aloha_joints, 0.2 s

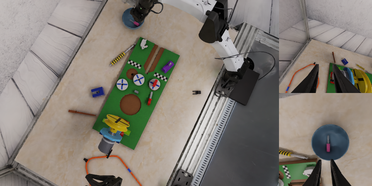R joints -4 142 137 -71 -2 5, 537 -340 91, 26 2 -97, -15 -99 -6, 24. L joints -1 62 62 -24 -6 -17, 359 318 316, 91 9 -41, 20 -96 22, 33. Camera 318 72 845, 6 -12 -99, -89 -46 0
[-0.021, 1.079, 1.076, -0.424, -0.111, -0.297, 0.35, -0.069, 2.483, 2.395, -1.232, -0.034, 0.081, 0.26]

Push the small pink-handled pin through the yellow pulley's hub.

[-0.018, 1.082, 1.074, -0.430, -0.104, -0.294, 0.35, -0.078, 2.542, 2.445, -1.252, -0.030, 0.071, 0.24]
